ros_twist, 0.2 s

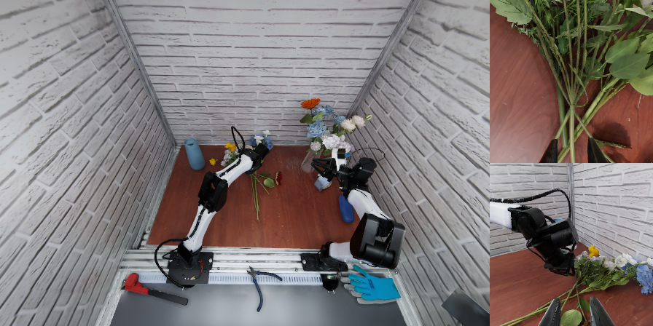R 349 -252 305, 46 89 -1, 89 -46 -2, 20. L 470 30 94, 47 7 -88, 54 -81 23, 22. Camera -131 64 894, 63 0 -78, 1 -100 1

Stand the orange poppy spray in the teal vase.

right_twist: {linear: {x: 0.000, y: 0.000, z: 0.000}, angular: {x: 0.00, y: 0.00, z: 0.00}}
right_gripper: {position: 0.020}
left_twist: {linear: {x: 0.051, y: 0.003, z: -0.094}, angular: {x: 0.00, y: 0.00, z: 0.01}}
left_gripper: {position: 0.021}
